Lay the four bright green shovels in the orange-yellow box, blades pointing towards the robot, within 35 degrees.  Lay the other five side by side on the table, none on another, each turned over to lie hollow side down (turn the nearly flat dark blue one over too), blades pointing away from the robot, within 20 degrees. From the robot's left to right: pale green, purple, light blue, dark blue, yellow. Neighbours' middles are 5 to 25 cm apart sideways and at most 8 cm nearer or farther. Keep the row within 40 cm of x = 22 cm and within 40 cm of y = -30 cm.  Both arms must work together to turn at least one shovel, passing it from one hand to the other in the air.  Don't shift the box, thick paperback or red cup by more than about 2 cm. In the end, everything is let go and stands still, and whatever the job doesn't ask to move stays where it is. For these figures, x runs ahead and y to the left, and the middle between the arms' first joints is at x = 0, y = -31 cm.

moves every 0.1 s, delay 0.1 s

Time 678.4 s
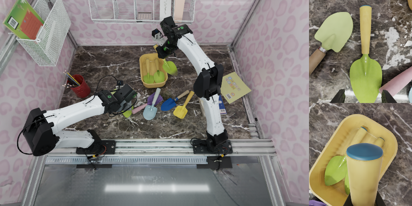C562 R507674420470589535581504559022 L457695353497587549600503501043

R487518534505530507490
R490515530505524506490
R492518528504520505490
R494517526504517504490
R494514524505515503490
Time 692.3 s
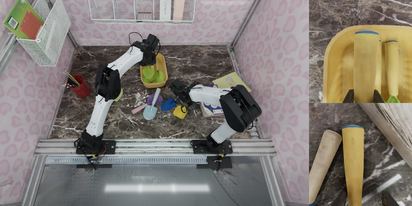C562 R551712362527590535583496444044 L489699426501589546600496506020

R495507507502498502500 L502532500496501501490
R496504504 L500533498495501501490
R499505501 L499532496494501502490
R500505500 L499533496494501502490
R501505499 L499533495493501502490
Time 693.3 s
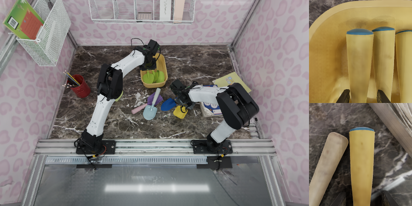C562 R550715364525589537584499446044 L489709425500591542600497505032

L500496501
R500500500500500500460 L500496501
R500500500500500500460 L500496501
R500500499500500500478 L500496501
R500500500500500500482 L500496501
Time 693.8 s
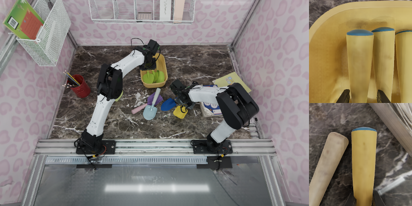C562 R550715364525590537584499446020 L489709425500591542600497505032

R500500500500500500482 L501496501
R500500500500500500482 L500496501
L500491500
L500486498
R501496500 L501472494501501499500
R502492500 L501458489502502499500
R502491500 L501456489502502499500
R502480500499501502490 L503446482507506497500
R503469499499501503490 L504443475510510496500
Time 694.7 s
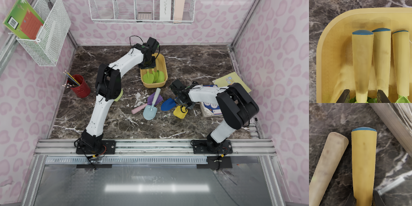C562 R550715364525590536584498446020 L488702424501590543600497504032

R497457499497502509490 L506448466512516495500
R490451498495502514490 L512450467516519493500
R485453494491503518490 L515458469519522491500
R483458488487503520490 L516464471520522491500
R482463483485504521490 L516469473520523491500
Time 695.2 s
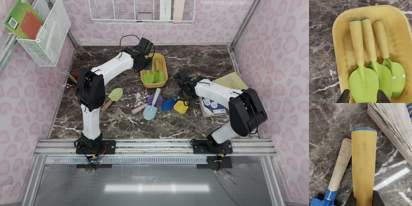C562 R548702365514594531582507443020 L487687409515584552599492485032

R481465482484504523490 L518469474521523490500
R480466481484504524490 L518471473522524490520
R479465482485505525490 L518473472522524490520
R477466483485505526490 L518475472522524489510
R476467483486505526490 L518477471522524489500
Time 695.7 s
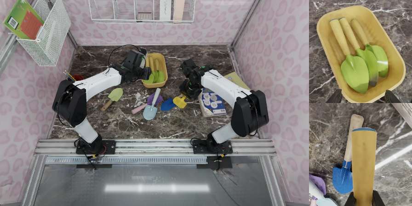C562 R543693361490599513575516436020 L488682396537571560590489458051

R476468484486505526490 L518479470522524489500
R476469484486505526490 L518480468523524489500
R475470485485506527490 L519481467523525489500
R474471486485506527490 L519482466523525489500
R473472486485506527490 L519482466523525488500
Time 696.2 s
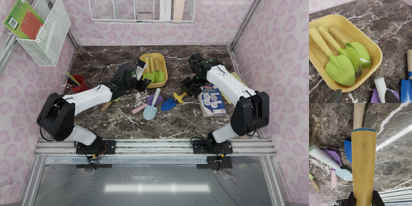C562 R536686357463593499564525428020 L489682382559555560575492434051

R472472487485505527490 L519482465523525488500
R471473487485505527490 L519482464524525488500
R471473487484505527490 L519481463524526488500
R471474486484506527490 L519480461524526488500
R471476486483506527490 L519479460524526488500
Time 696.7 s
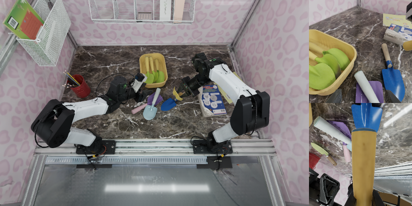C562 R528680353437577489551530420020 L492683369578537550554500416051

R471477486483506527490 L519478460524525488500
R472475489486505526490 L519479463522523488500
R476475492489504522490 L516482469518519490500
R479474494491504519490 L513485473515516492500
R480474494493503517490 L511486476513514493500
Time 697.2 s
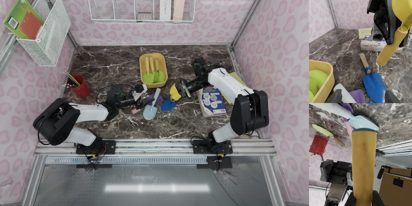C562 R520677349420557482538525411020 L497680357592519534532513406051

R482476493494502516490 L509489478511513494500
R484477493496501515490 L508494480509511495500
R486477494496501513490 L507495481508510496500
R489479495498501511490 L505496484506508497500
R490479495498500511490 L505496485506508497500
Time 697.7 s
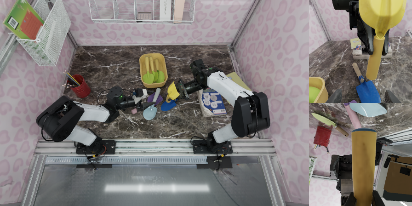C562 R515675348413546482531523408020 L499678352596511525522522405051

R490480494498500511490 L505497485505507497500
R489480493497500511490 L505499484504507498500
R491481493498499509490 L504499486503506498500
R493481495500499508490 L502499489503505498500
R495482496500499507490 L502500492502504499500
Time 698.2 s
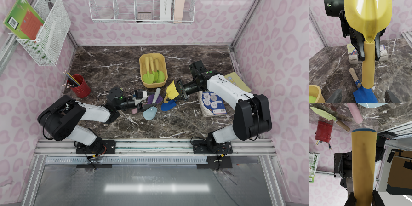C562 R513674347410540482528521406020 L500676350598507520518526405051

R496484496501498506490 L501502492501503499500
R496485494500498506490 L501501493
R497485494501498505490 L501502493
R497487495501498505490 L501501494
R498491497500499503490 L501501496
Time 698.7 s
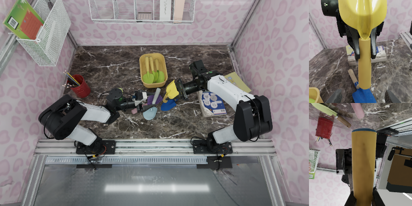C562 R512671347409537482528523407020 L501677348598506519516527405051

R499495499
hold
hold
hold
hold
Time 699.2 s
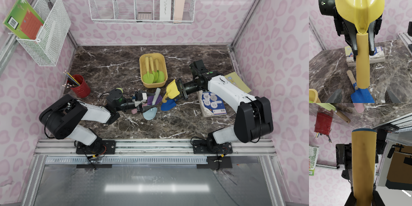C562 R512670346408535481528523407020 L501677348598506518515527405051

L507501502
L515500503498500500500
L528499507
L538494513499498499500
L535492516500497498500
L528493516500495498500
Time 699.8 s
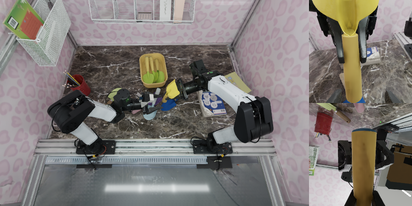C562 R512670346408535481528523407020 L510679346599508513511525404052

L515493513500495498500
L508492510500496498500
L503492509500496498500
L502492509500497498500
L502492508501497498500
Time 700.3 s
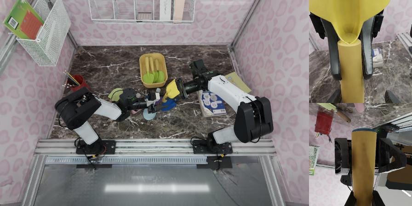C562 R512669346408535482528523407020 L515679348599508515512525404052

L502492507
L502493506501498499460
L501496504500499499460
L500498502500500500468
L501499499500501500477
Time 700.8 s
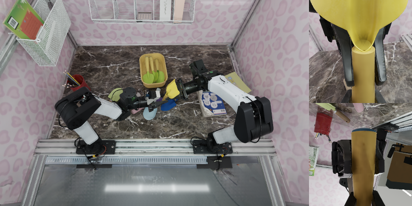C562 R512669346408535481528522406020 L515678350598507518516525405024

L501499499500501500477
L501499499500501500477
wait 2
R500501501501500500528
R500501501501500500528
R500501501501500500522
L499502498
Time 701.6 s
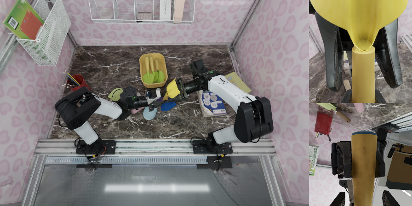C562 R512669346408535481528523407046 L516677350598506517515526405024

L498503499
L498503499
R506499501 L498502499
R511497503 L499502499
R523494506502500499500 L496502498
R532494507502499499500 L493502498
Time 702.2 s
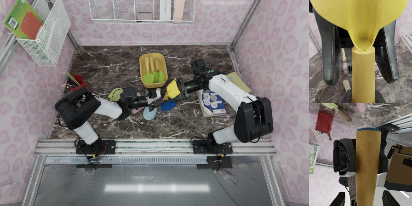C562 R513668347408536483528527408046 L516677350598506517515526404024

R535500506506497497500 L492502496497498501490
R533505501510495496500 L492499495496496502490
R530509498515493494500 L499499495491492504490
R529511499518493492500 L505503495487488506490
R528514502519492491500 L511510495482485509490
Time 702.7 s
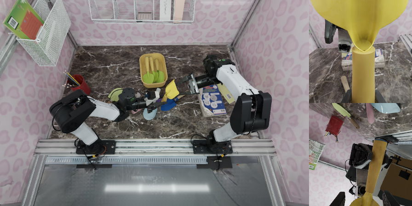C562 R526666354410542490529542414046 L514677347598510519516521404024

R528516504519492491500 L513514499480481511490
R529518506519491490500 L514512504479478511490
R529519507519490490500 L514510505479477511490
R529520507519489489500 L512512506479477511490
R529520507519489489500 L510514506479477511490
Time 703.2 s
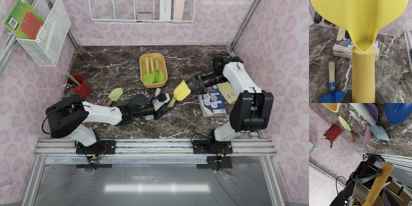C562 R537671358416554497541561432046 L522681341591529529530501405024

R529521507519488488500 L509515504480477511490
R530521508518487488500 L510518503479477512490
R530522509517486487500 L510523501479478513490
R531522510517485487500 L510525501479478514490
R531522510516484487500 L508525499479478514490
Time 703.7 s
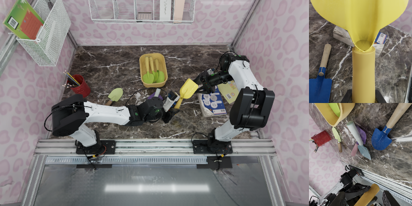C562 R549676363425566503559568456046 L529684339579548538550483415024

R532522511517484487500 L508524498479478514490
R532523511516483487500 L507524497479478514490
R532523511515482486500 L506525497480479514490
R531521511514482486500 L505526496480479515490
R531520511513482487500 L504527494480479515490
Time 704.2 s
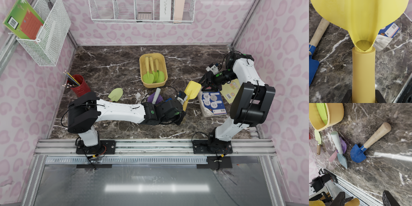C562 R560682369437577506576564484046 L536690335562569537570472435024

R525517507509485489500 L505526493480480515490
R519515505506488492500 L504525492480480515490
R511511501502492495500 L503525491480480515490
R507508499500496498500 L502525489479481516490
R504506498 L501526488479482516490
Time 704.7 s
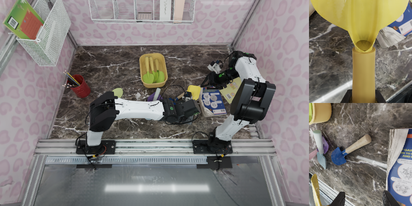C562 R568686372445583508584555504046 L544696333545584530586469460024

R503505498497500500500 L499525487481484515490
R502505498496500500500 L494522489484487514490
R502505497496500500500 L491520490486489513490
R501504497496500501500 L492517491489491512490
R500503496497501501500 L494516493490492511490
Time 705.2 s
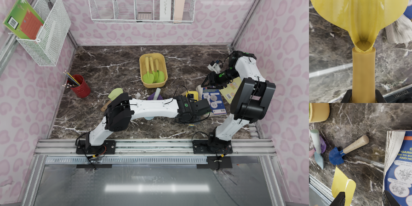C562 R569687373446584507584554505046 L548700329531593518594472481024

R499501496 L495516494491493511490
R499500497 L493515495493494510490
R499500497 L492514496493495510490
R499500498 L492514496493495510490
L493512497495496508490
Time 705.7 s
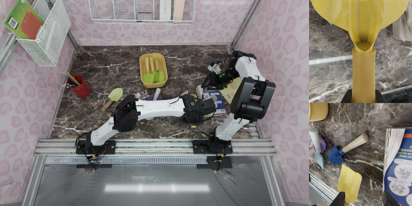C562 R569687372446584506584554504046 L550702326525596510597476491024

L491512498497497508490
L488512499498498508490
L490510500499499507490
L491510501500499506490
L492510502500499505490
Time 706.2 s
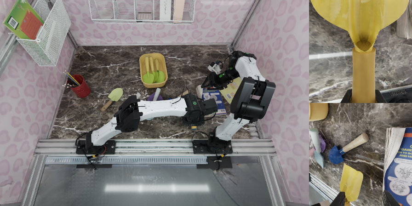C562 R569687372445584506584554504046 L550703325522597507597478494024

L493509502501500505490
L495506502501500503490
L497503503
L499499503
L499499503
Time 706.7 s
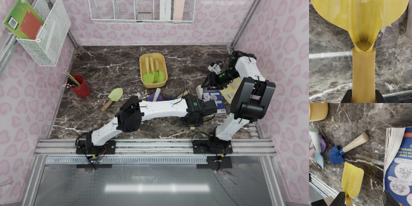C562 R569687372445584506584554503046 L549705325519598507598482495024

L499499502
hold
hold
hold
hold
hold
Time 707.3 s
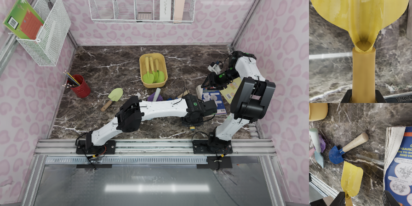C562 R569687372445584506584554503046 L548706326518598508598482495024

hold
L500497500
L501497500
L501497500
L501499499500500503490
L500502498500501507490
L502513498500501508490
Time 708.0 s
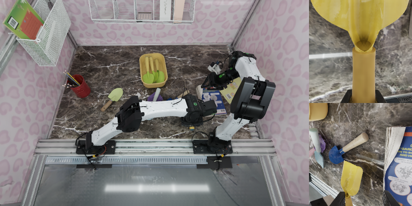C562 R569687372445584506584555503046 L548705326517598508598483495024

L498532496500501510490
L492541495499501511490
L493539496499501508490
L496527496499501505490
L499519497
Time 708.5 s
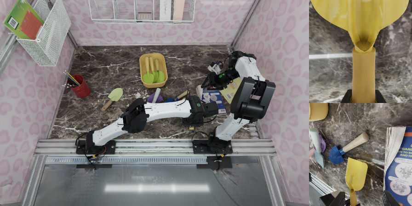C562 R569687372445583506584555503046 L548711326510599508599490495024

L503512497
L503511497
L502511496
L501511497
L501511497500501501521
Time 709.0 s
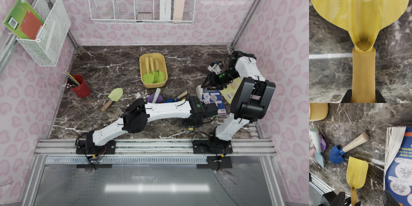C562 R569687372445583506584555503046 L547712326510599508599491495024

L501509498500500501521
L500505498500500501519
L500503498
hold
hold
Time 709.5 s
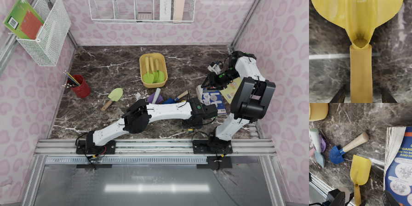C562 R569687372445583506584555503046 L548715326509599508599491494044

L500493500
L499488500
L498475500501501497500
L496464501501502495500
L491457508502507494500
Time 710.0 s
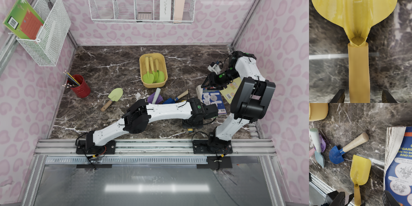C562 R569687372445583506584555503046 L548714326509599508599491494044

L489447515503511492500
L486450525504517493500
L485459534504521495500
L482472538504525499500
L480480536503527501500
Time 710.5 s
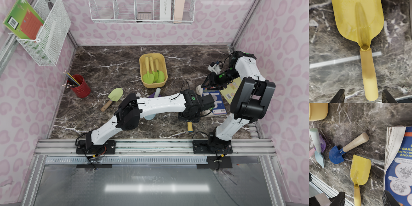C562 R569687372445583506584555503046 L543703333513599510597489478044

L479483532503529502500
L479481530503530501500
L479479530503530500500
L480478530503530500500
L481478529503529500500
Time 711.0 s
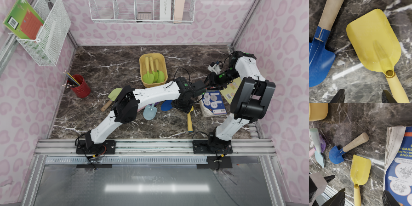C562 R569687372445583506584555503046 L536703348511599509586496448044

L483479526502526499500
L487479520502522498500
L491478516502519498500
L493477513502517497500
L495477511502514496500
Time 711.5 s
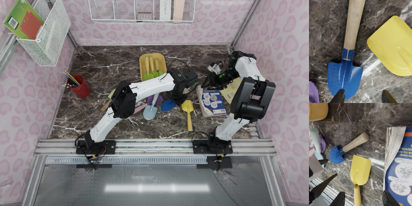C562 R569687372445583506584555503046 L529703358508599508569500428044

L496479511501511496500
L496479510501509496500
L498478508501507496500
L499480508501507496500
L499481508501507496500
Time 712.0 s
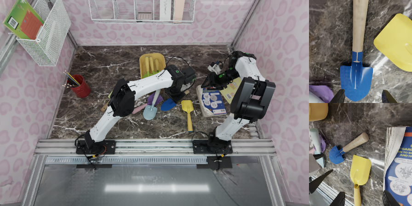C562 R569687372445583506584555503046 L527702362508599509560502420044

L498483508500506496500
L498485506500504496500
L499486504500502496500
L501486502500501496500
L501486501500501496500
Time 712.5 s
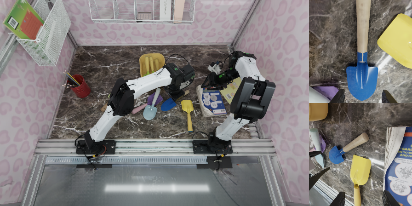C562 R569687372445583506584555503046 L526701364508599509555503417044

L501486501499501496500
L502486501499501496500
L502486501500500496500
L502488502500500496500
L501491501
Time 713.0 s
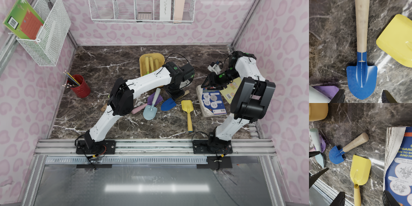C562 R569687372445583506584555503046 L526700364510599508555502416044

L500492500
L500495500
hold
L499502499
L499503500
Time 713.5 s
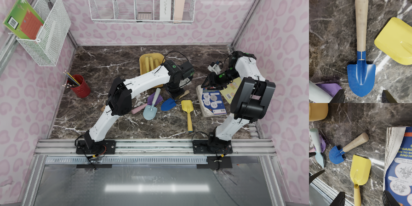C562 R569687372445583506584555503046 L526697364512599508555500416044

L499503499
L499503500
L499503500
L500502500
L500502500
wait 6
L505509504501500500486
L510517509501500500486
L516530513501500500492
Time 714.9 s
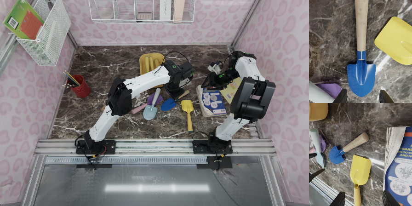C562 R569687372445583506584555503046 L526697364513599508555500416035

L520542516
L518542515
L514542512
L511538511
L510532509
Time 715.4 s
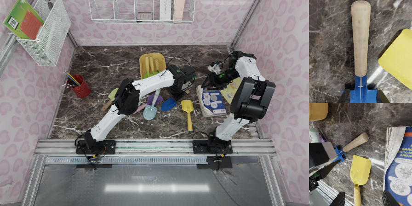C562 R569687372445583506584555503046 L531709367512599508554500416031

L507533506
L504528504
L502522503
L501516502
L500515502
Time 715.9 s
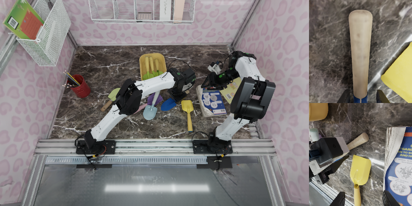C562 R569687372445583506584555503046 L534714369514599509554500416031

L499515501
L499515501
L499514501
L499510500
L499504500
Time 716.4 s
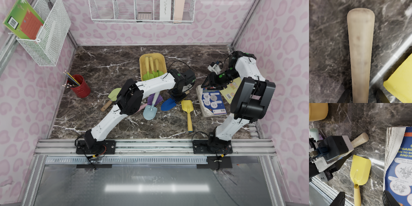C562 R569687372445583506584555503046 L534717369513599509554500416030

L499504501
L499504500501499501469
L499504500501499501469
L500504499500500501485
L500504498499500501485
